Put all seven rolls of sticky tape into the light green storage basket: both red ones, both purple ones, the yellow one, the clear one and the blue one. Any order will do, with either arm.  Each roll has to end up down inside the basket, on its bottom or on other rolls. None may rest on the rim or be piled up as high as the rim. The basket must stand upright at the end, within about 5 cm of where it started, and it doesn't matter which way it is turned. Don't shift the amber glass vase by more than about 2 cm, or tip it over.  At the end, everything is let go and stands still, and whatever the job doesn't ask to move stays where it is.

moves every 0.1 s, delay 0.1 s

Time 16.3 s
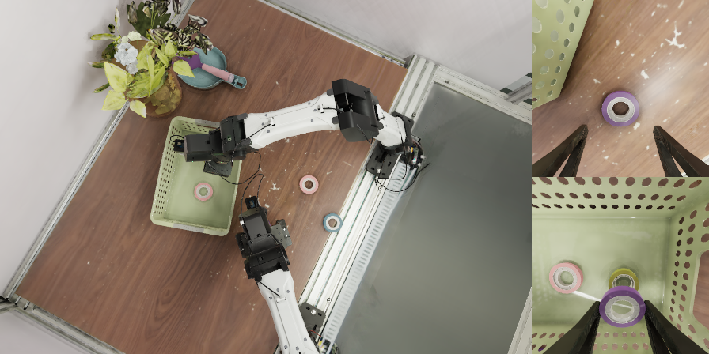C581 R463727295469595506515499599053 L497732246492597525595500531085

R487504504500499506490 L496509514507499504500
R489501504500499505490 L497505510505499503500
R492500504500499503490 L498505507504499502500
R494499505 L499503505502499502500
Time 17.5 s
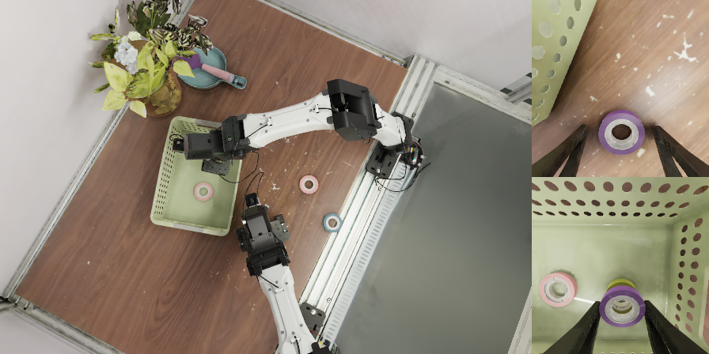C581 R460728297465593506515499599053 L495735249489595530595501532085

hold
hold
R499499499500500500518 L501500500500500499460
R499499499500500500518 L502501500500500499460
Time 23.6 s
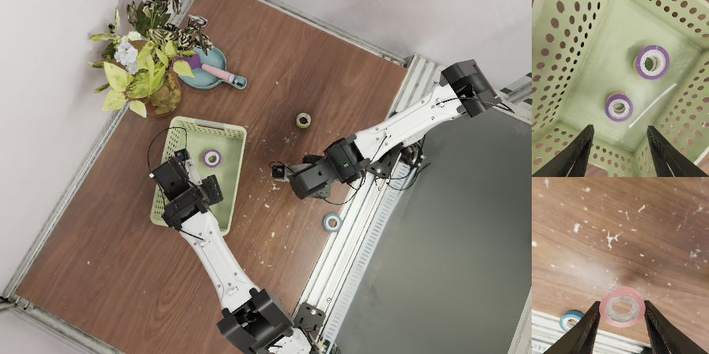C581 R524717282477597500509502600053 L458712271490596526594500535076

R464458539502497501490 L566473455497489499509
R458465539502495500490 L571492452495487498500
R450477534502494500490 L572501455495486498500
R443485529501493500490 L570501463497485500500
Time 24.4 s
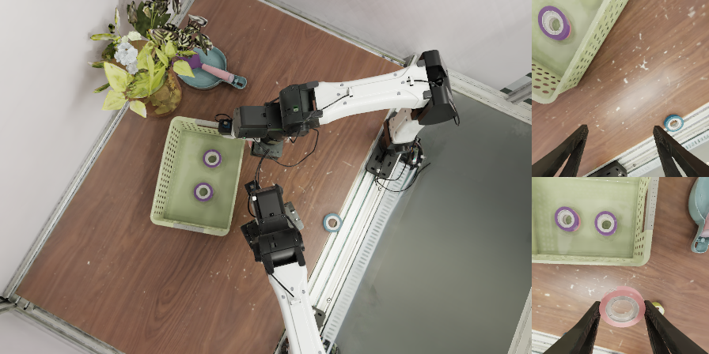C581 R489701302470595505510498599053 L508708251491598518588499547085

R429514492499496504490 L568517492498479501500
R433524490499497504490 L566521496499478502500
R447538490499498503490 L558531501498478502500
R455544490499498504490 L553539504498479502500
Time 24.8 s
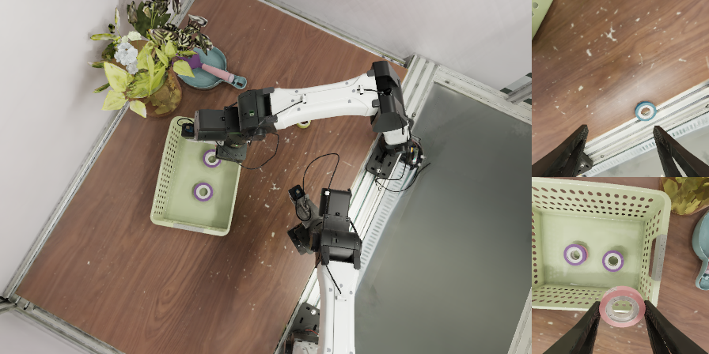C581 R469707300468595505508498600053 L534714250490599514583500556085

R468543491498498504490 L538541506500481503500
R474540492498498505490 L526539508503484503500
R481535494498498504490 L512533507504488503500
R485532495498499503490 L503531504503491503500
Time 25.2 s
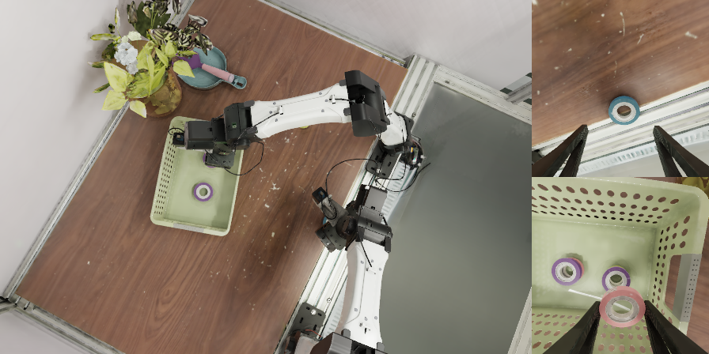C581 R464719299466594504508498600053 L547727252489599510576501566085

R487525495498499503490 L497524501502494503500
R490520495498498502490 L495518500502496504500
R491515495 L494512499502497504500
R492513496 L494510498501498504500
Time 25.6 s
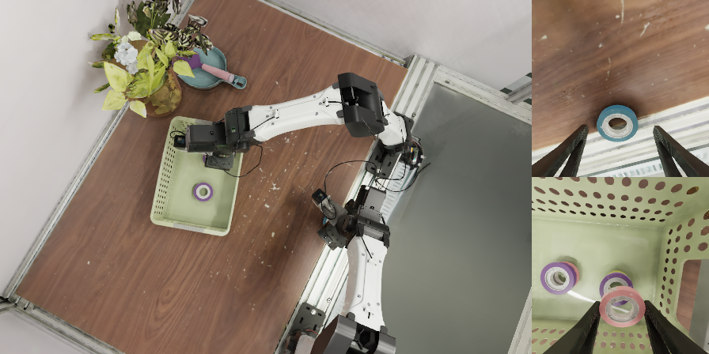C581 R462722298464593504508499600053 L548733253489599512573500569085

R493513496 L493508496500498504500
R494513496 L493507495499498504500
R495513496 L492506494499498505500
R495514496 L492505494498499505500
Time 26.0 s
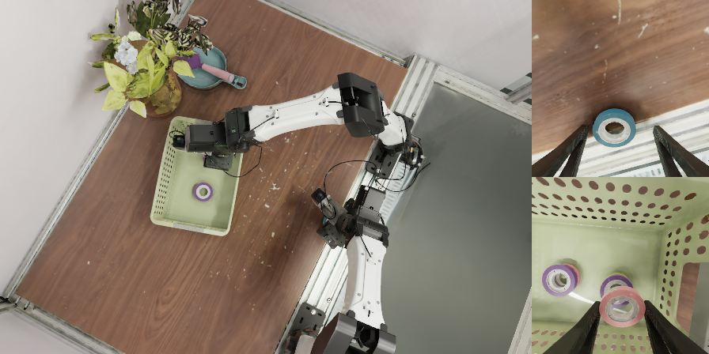C581 R462722298464593504508499600053 L548734254490599513572498569085

R496512497 L492505493498499505500
R497506498 L492505493498499505500
R498500498 L493504493498499504500
R498497499 L495502495499499503500
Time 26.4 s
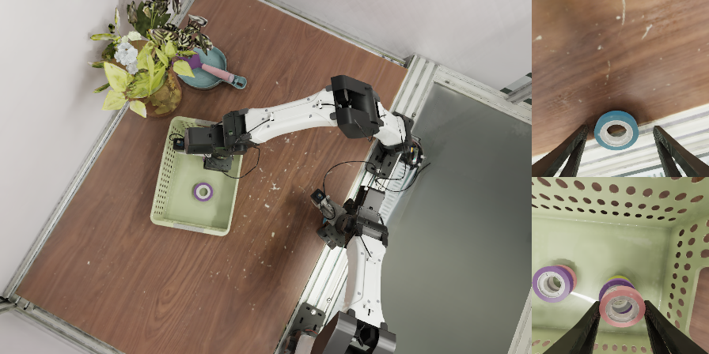C581 R461726298465594503507500600053 L547735253487598512572501570085

R499498500 L497501497
R500498500 L499500498
R500498500
R500498500
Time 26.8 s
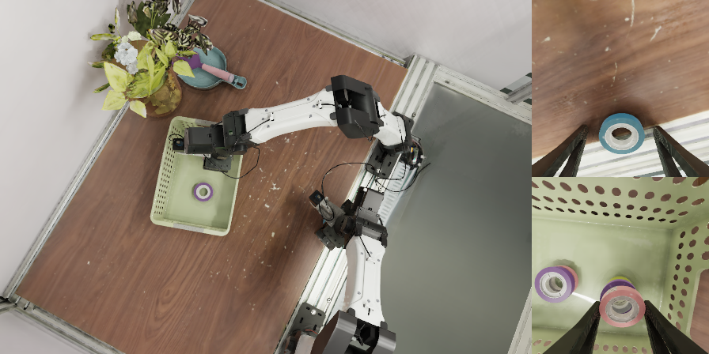C581 R461726298465593502506500600053 L546735252485598512571502570085

R500498500
R500498500
R500498500
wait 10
R500498500500501501517 L502500501500500500460
R500498500500501501517 L503500501500500500460
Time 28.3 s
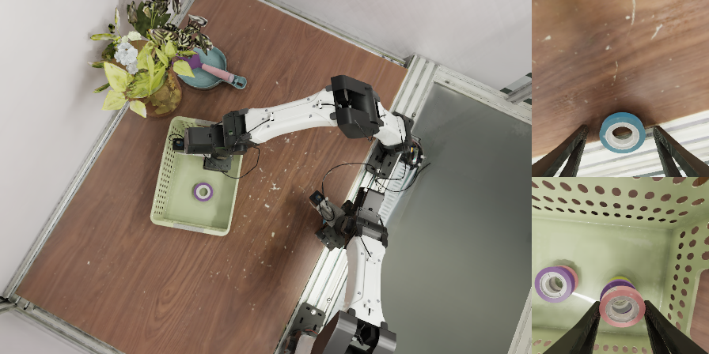C581 R461726298465593502506500600053 L546735252485598512571502570067

R500498500500500500516 L503500501500500500460
R500498500 L502501501500500500460
R500493500 L500494502500499500460
R500489500 L499488502500499500460
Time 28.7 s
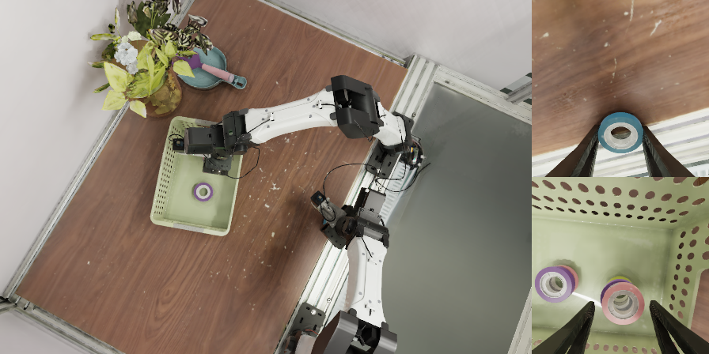C581 R461726297465594502506500600069 L546735251485598511572503570053

R501478501 L493473504501497501490
R503470502 L488459506502496501490
R512460505 L472446509504492503490
R520452509500500499500 L454440511505488506490
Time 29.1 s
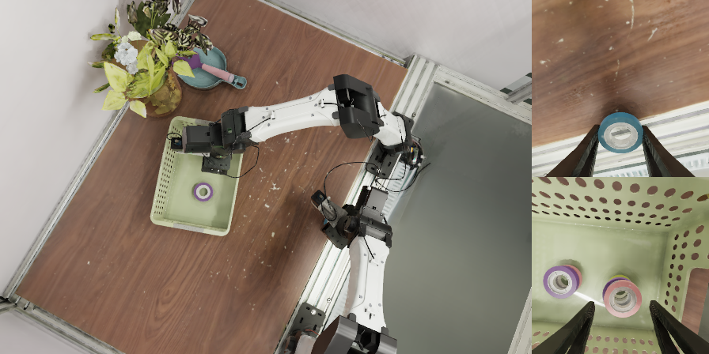C581 R461721297465594502506500600069 L545727252485598511570503571053

R535453516500500498505 L436446511504485509490
R545457521500500497505 L427455509503484511490
R558474528500500494500 L423465507502484512490
R565491532500500492500 L422470508502485513490
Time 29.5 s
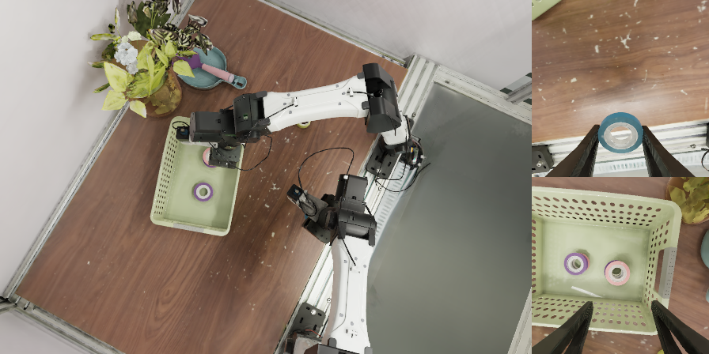C581 R472705302464593502507500600073 L525714257475596511555505584053

R567504531500499490500 L421474510503485513490
R566509528500498491500 L421477513504485513490
R563510527500498493500 L420483514503485513490
R563511526499498494500 L420488514502485514490
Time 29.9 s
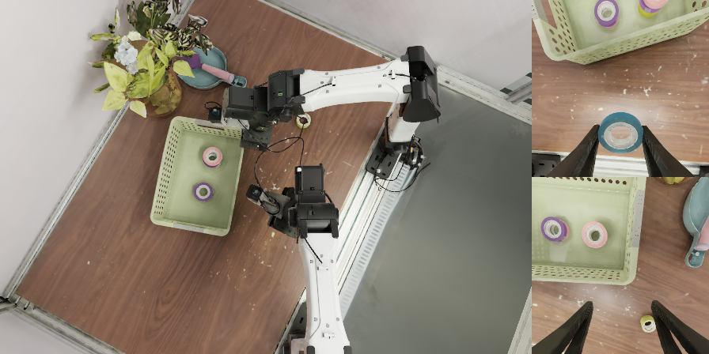C581 R493706312473596503509499600073 L500707260464593509536506593053

R560514526499497494500 L419492515502485514490
R558518525499497494500 L419492515503485514490
R554527522499496494500 L418492517504485514490
R552534520499496495500 L417492519505484514490
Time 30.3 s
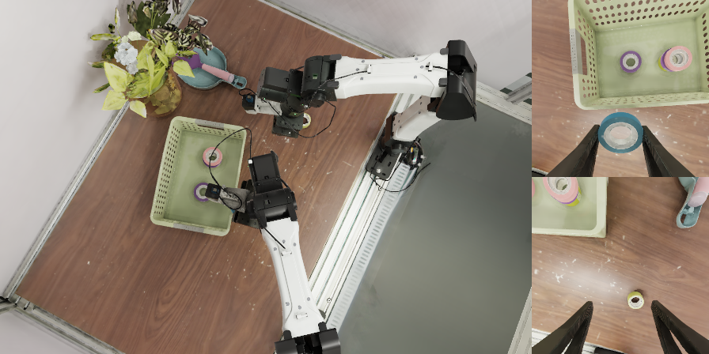C581 R513710321479598503510499599073 L476706262453588501518508598053

R540539516499496496500 L419502518505485514490
R530541513499496498500 L421511516504485514490
R516538509499496500500 L432529511503487513490
R509536506500496501500 L441540510503488512490
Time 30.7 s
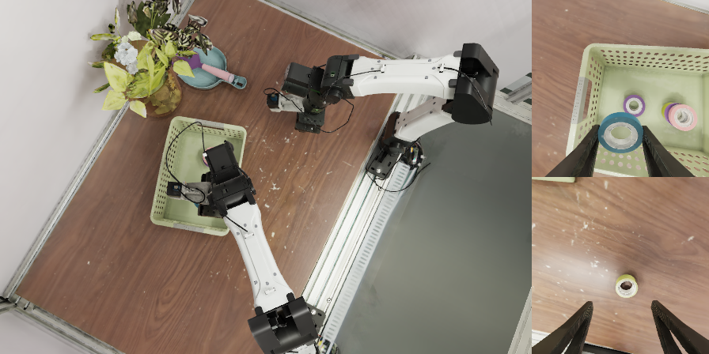C581 R526723326485599502510500600074 L453711266445583494500507600053

R501529504500497502500 L455542508504491510490
R498525502500497502500 L464541507504493509490
R498521502 L473533505504494508490
R500520501 L478526505504495507490
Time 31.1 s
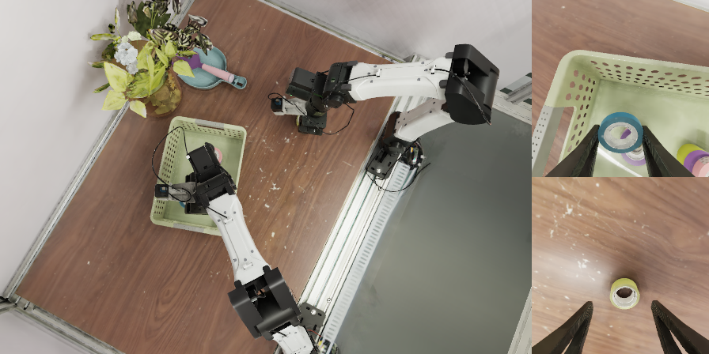C581 R526729326482598503507499600074 L444725267442581491493507600053

R502518501 L483517503504496506490
R502516501 L486511502503497505490
R504513500 L489510500502497504490
R504511499 L491510499501498502490
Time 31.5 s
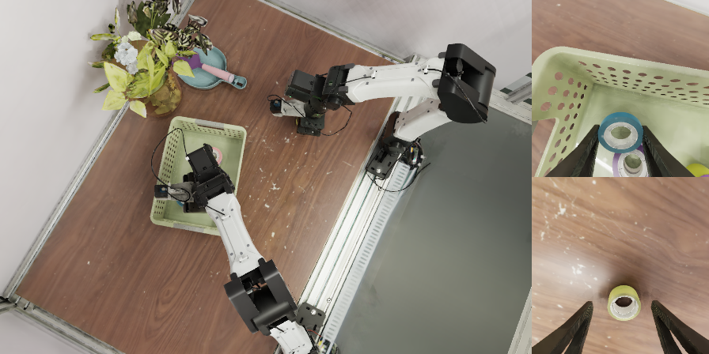C581 R525732327481598503507498600074 L441727268438578492492503600053

R506510499 L492510498
R506510499498500497500 L492511497
R507510498498500497500 L493511497
R507510498498500497500 L494510497
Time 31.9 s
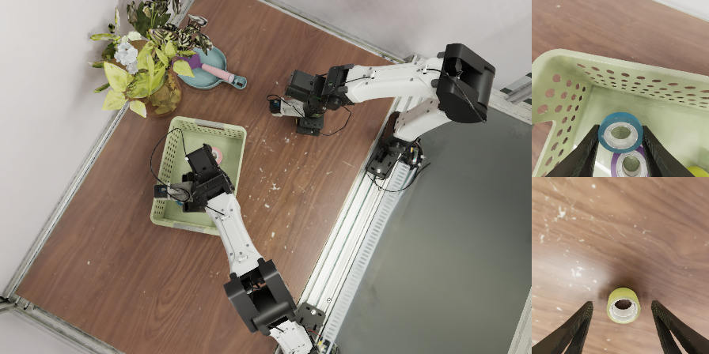C581 R525732327480598503507498600074 L440727268437577493491502600053

R507509499498500497500 L498509497
R504505500 L501506499
L501498502
L500493504
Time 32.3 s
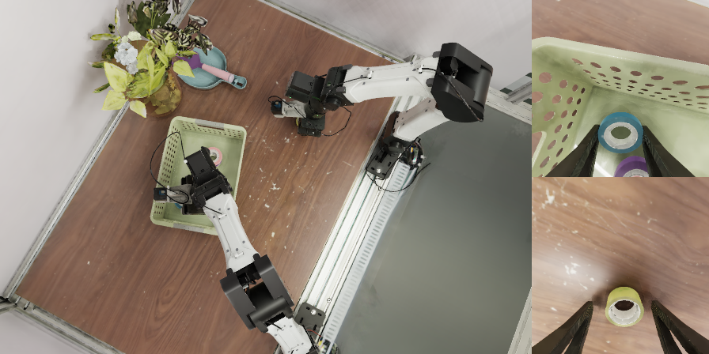C581 R527734327483599502507500600074 L439731267438578490490505599053

L500493504
L500493504
L500493504
L500494504
L500494503
L500494503
L500494502
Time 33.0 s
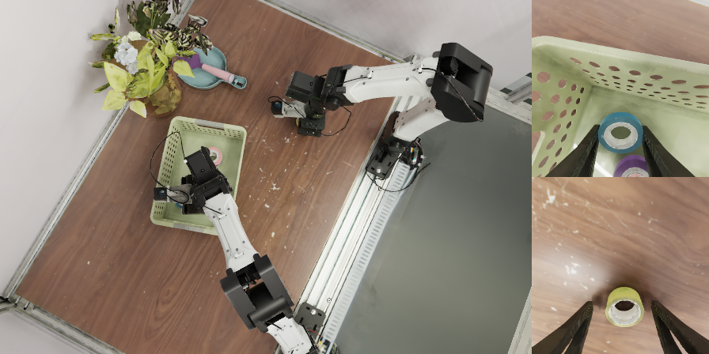C581 R527734327483599501507500600074 L440731267438578490490504599053

L500494502
L499494501
L499495500
L499495500
L500496500
L500496500
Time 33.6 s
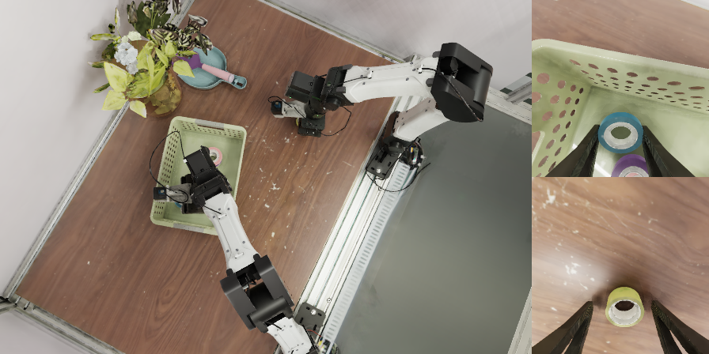C581 R527734327483599501507500600074 L439731267438578491490503599053

L500498500
L499499499
hold
hold
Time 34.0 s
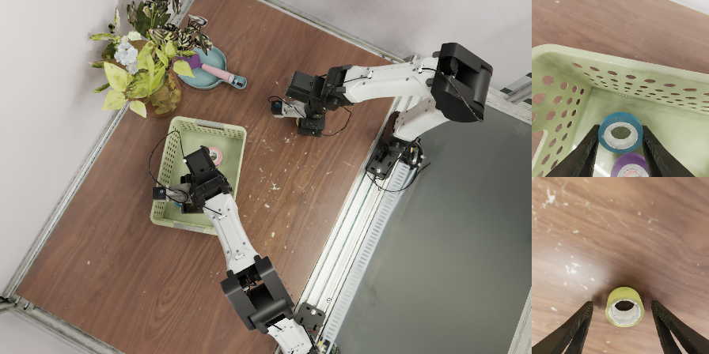C581 R527734327483599501507500600074 L439730268438578491490503599053

R499500501500500500460 L500500500500500500517
R499501502500500500460 L500500499500499500517
R499501502500500500460 L500500499500499500516
R499502502500500500460 L500499499
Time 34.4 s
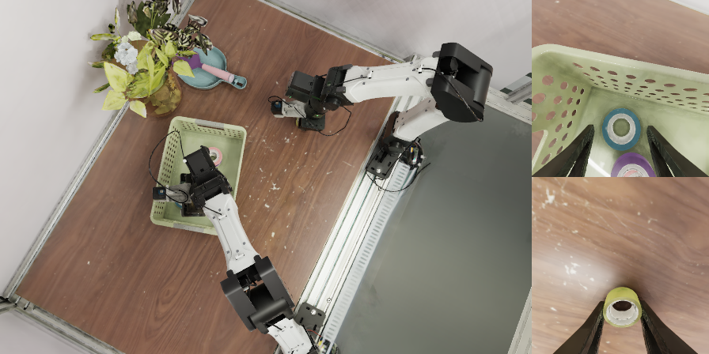C581 R527734327483599501507500600042 L439730267438578491490503599069

R498494501500499500460 L501496500
R498487501500500501460 L502493500
R494468499 L504486500500501500500
R488448498501500503490 L505479499
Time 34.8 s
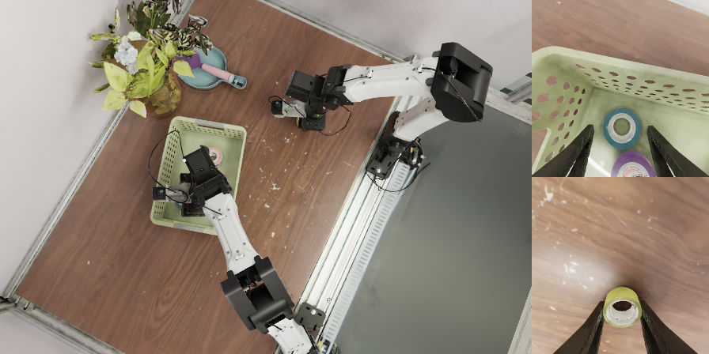C581 R527734327485599501507500600042 L439729267438578491489503599069

R472429490501500507490 L508470499500502498500
R464422482501500509490 L511464499500502497500
R454434470500501509490 L515458495499503496500
R448447465500503508490 L518456490498504494500
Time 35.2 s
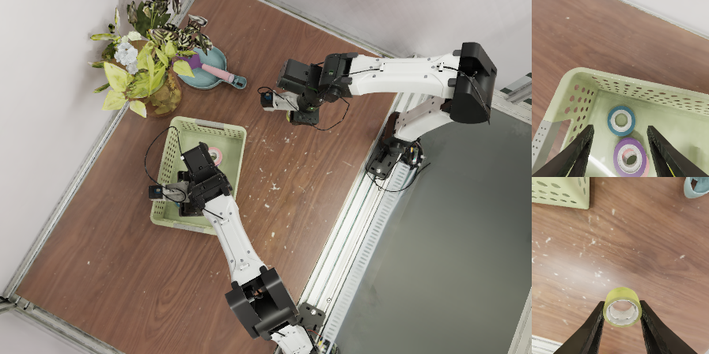C581 R514710323473596502503499600042 L441716268438578493490501600069

R440468462500504508490 L519459482497505493500
R433479462500505509490 L518463477497506492500
R427487463501506511490 L516475469496507491500
R420488464501507515490 L513486465495508490500
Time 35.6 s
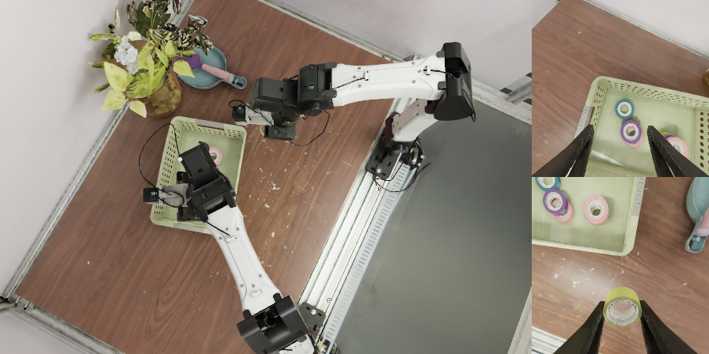C581 R496704308468595499501501600042 L446700263440580498495499600069

R414492464502507518490 L508501455494509488500
R412496464502506519490 L504512449494510487500
R411504465501506520490 L504516447495511487500
R411510467501506520490 L503514452497512487500
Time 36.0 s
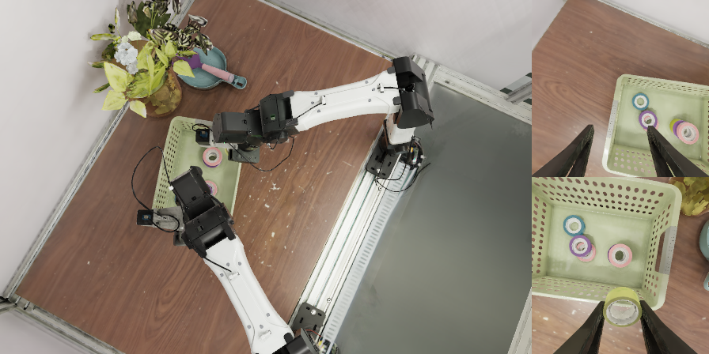C581 R472708295457590501502500600042 L447697246448585497500503600069

R418521472501505519490 L502511460499513489500
R423529475501505519490 L502511465500513490500
R439532483500504517490 L503513471500512490500
R449530488500504516490 L503513476500511491500
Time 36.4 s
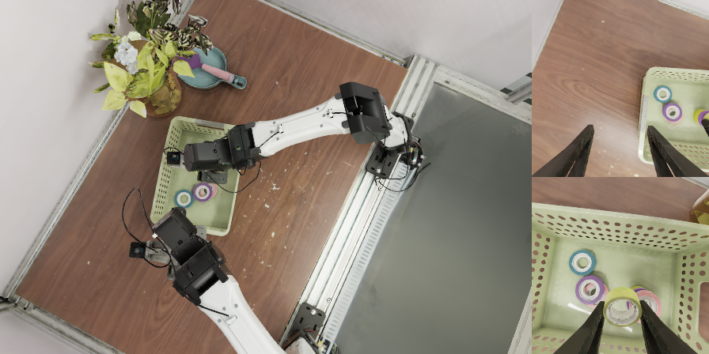C581 R452723286449586503503499600042 L448697231455589500507503600069

R461519493500504514490 L502513482500510492500
R467511495500504514490 L503514484500509493500
R476503496499503511490 L503513489500508494500
R483501496499503509490 L502513493500507495500
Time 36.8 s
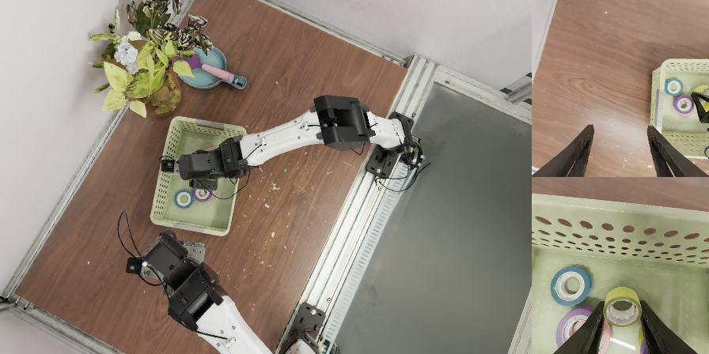C581 R445731285443582503504499600042 L448698225460592502513503599069

R488499497500503506490 L502511498501505496500
R491500498500502505490 L501512500501504497500
R492500498500502504490 L501511502501503497500
R492500498500502504490 L500510502501502498500
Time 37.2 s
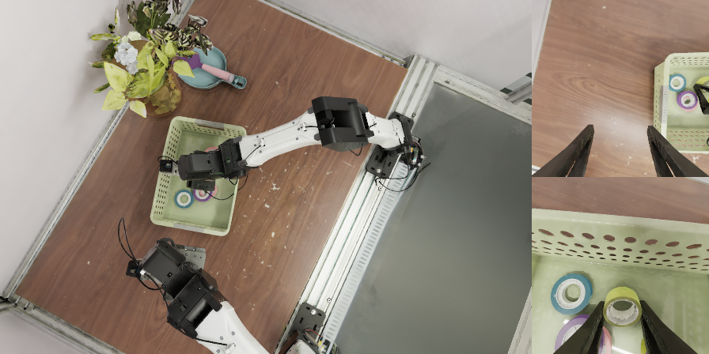C581 R444731285441580503504500600042 L449699224462592504516503599069

R493500498500502504490 L500509502
R493500498500502503490 L500509502
R495501498500502503490 L500508501
R496501498 L499505501
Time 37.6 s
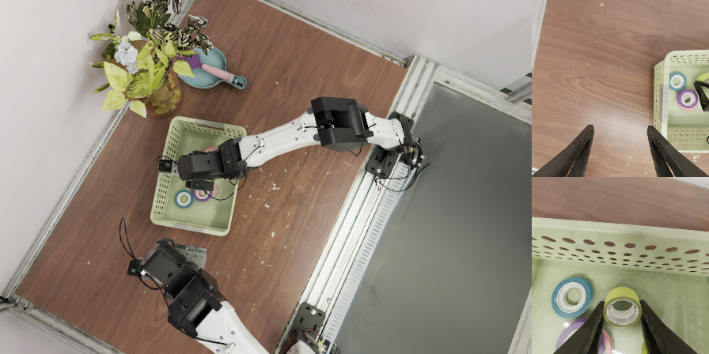C581 R443731285439579503505500600042 L449700224463593505517502599069

R497498499 L499504501
R498498500 L499503501
L500503500
L500503500
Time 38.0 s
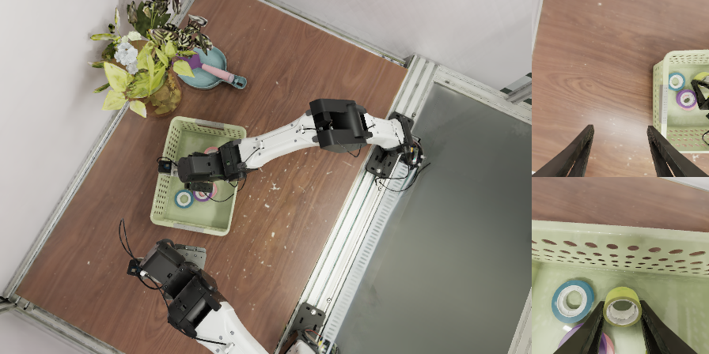C581 R442731284438578504506500600042 L448700224463593506518501598069

L500503499
L500502499
L500502499
L500502499
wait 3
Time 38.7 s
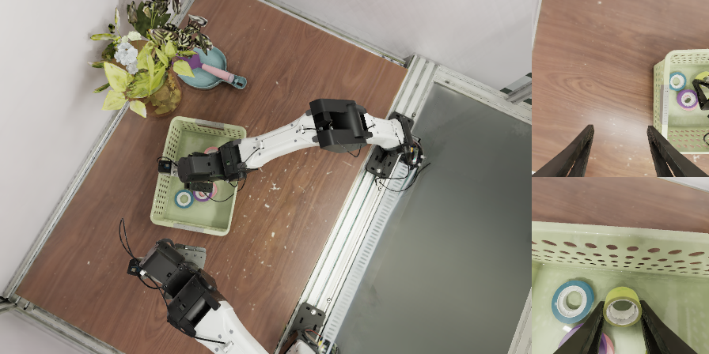C581 R442731284438578504506500600042 L448701224463593505517501598069

hold
R500499500500500500518
R500499500500500500518
R500499500500500500516
R500499500
R502493500
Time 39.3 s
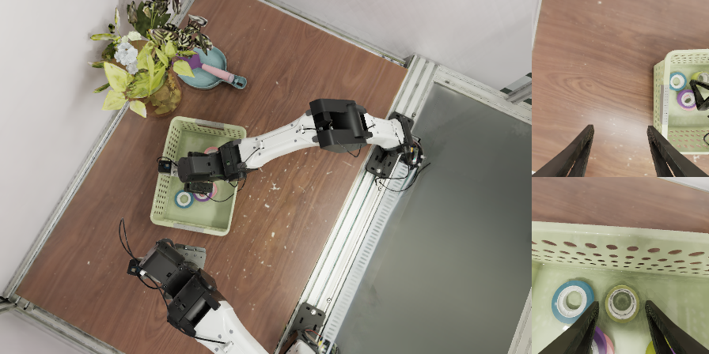C581 R442731284438578504506500600058 L448701224463593505517501598069

R503486500
R509471501500501498500
R513455502
R525434507499503497500
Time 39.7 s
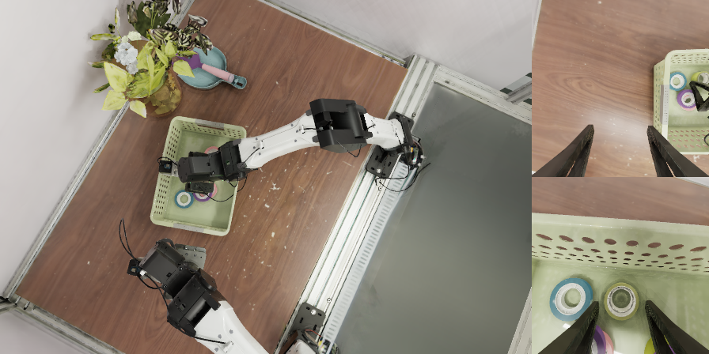C581 R444731285442581505507499600058 L448701224463593505517501598069

R534416512499504498500
R547414521498505497512
R558423528498506496512
R570450538498507492507
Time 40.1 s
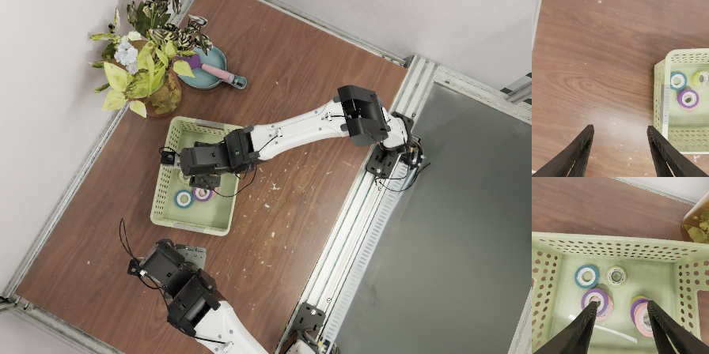C581 R454707288442581505509500600069 L448701224463593505517501598069

R579476544498508487500
R581495544498508485500
R580500542497507485500
R574499536496505488500
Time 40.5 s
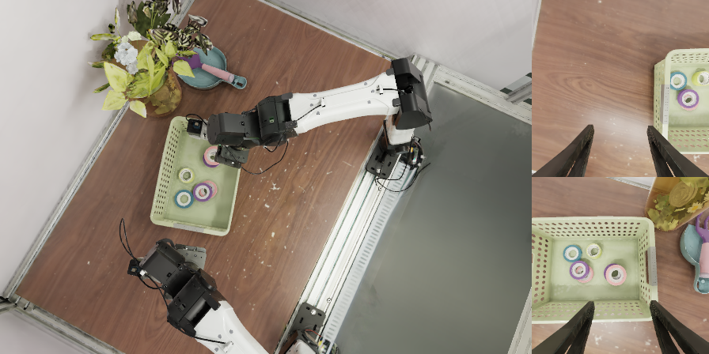C581 R476702304453588510519499598070 L448701224463593505517501598069

R567495533496504490500
R556495525497503492500
R548498519498501493500
R537501511498499494500
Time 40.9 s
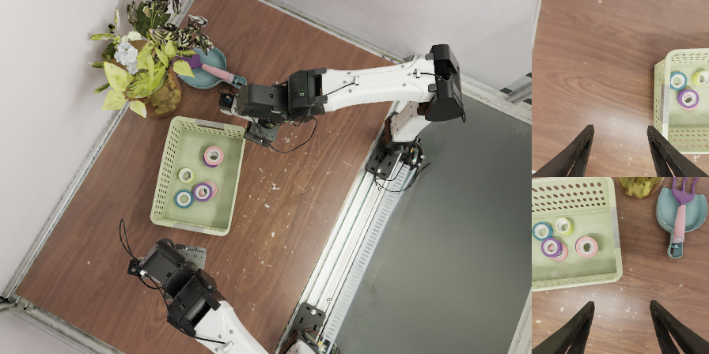C581 R493701315461591512527499596070 L448701224463593505517501598069

R529503507498498495500
R519500503498498497500
R514499500499498498500
R511497498
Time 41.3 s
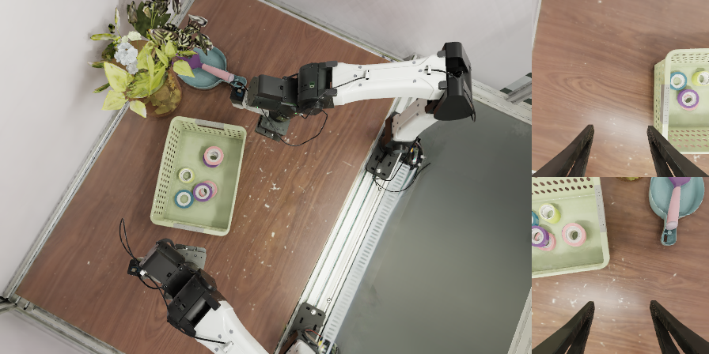C581 R498702317465593512528499596070 L448701224463593505517501598069

R510496498
R510496498
R510496498
R508496498
R505498499
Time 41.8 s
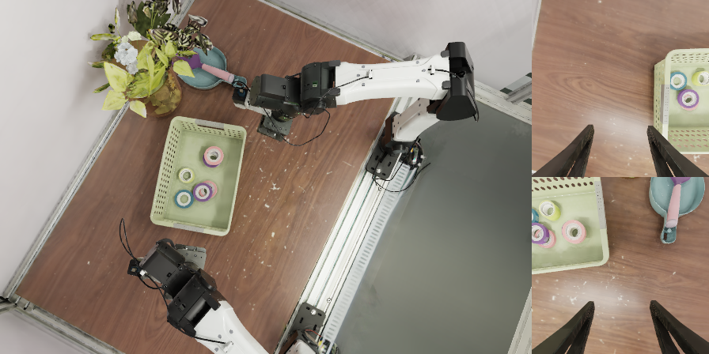C581 R500701317465593511527499596070 L448701224463593505517501598069

R502501499
R501502500
hold
hold
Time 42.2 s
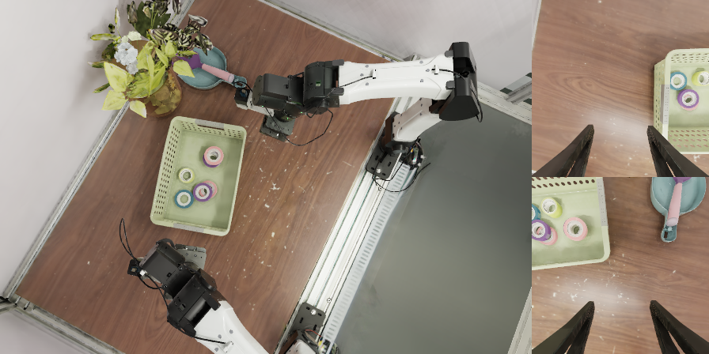C581 R500701317465593510526499597070 L448701224463593505517501598069

hold
hold
hold
hold
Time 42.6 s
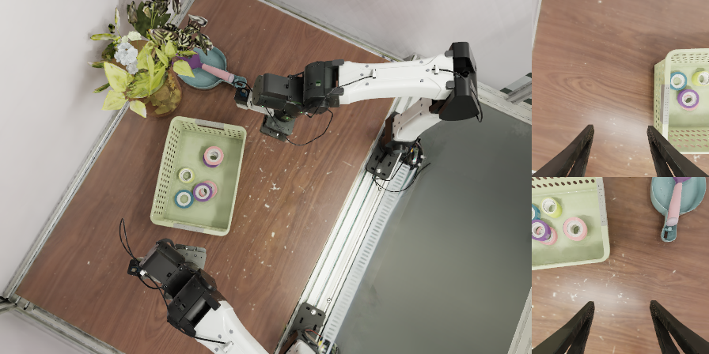C581 R501701317465593510526499597070 L448701224463593505517501598069

hold
hold
hold
hold
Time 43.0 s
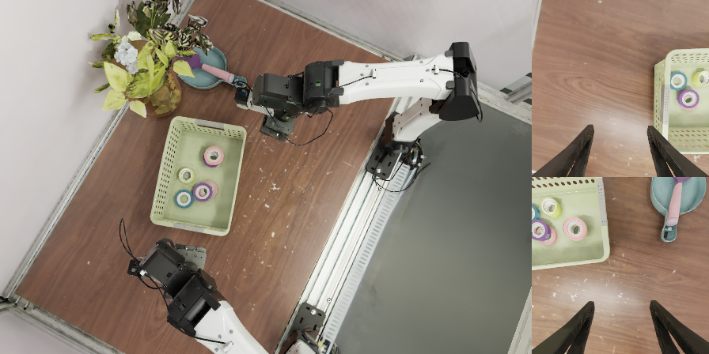C581 R501701317465593510526499597070 L448701224463593505517501598069

hold
hold
hold
hold
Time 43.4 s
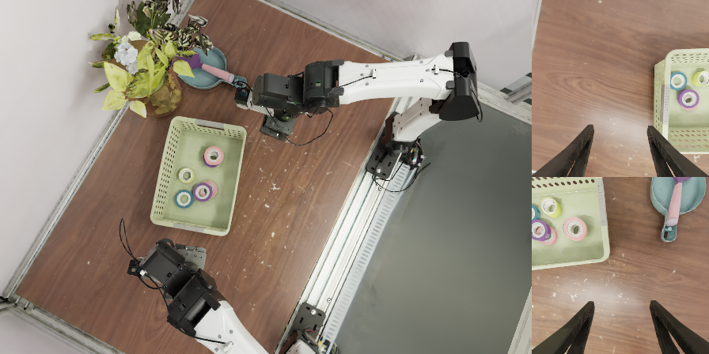C581 R501701317465593510526499597070 L448701224463593505517501598069

done
